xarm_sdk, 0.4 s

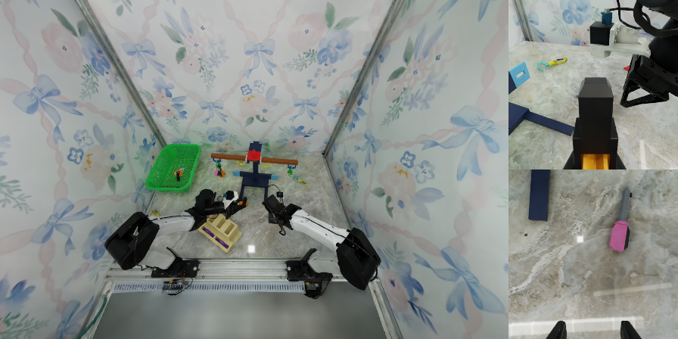R 229 -175 82, 43 -3 -90, -6 -100 1, 38. L 251 1 164, 25 -95 -21, -97 -25 -1, 21. Camera -121 -56 898, 63 0 -78, 0 -100 0
right.set_servo_cartesian([228.8, -174.6, 81.5, 179.4, -25.8, -3.1])
right.set_gripper_position(352)
left.set_servo_cartesian([251.0, 1.0, 163.6, -177.6, -77.6, -77.9])
left.set_gripper_position(191)

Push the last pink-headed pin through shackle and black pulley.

right.set_servo_cartesian([266.8, -203.2, 46.6, 180.1, -39.8, -12.3])
right.set_gripper_position(361)
left.set_gripper_position(105)
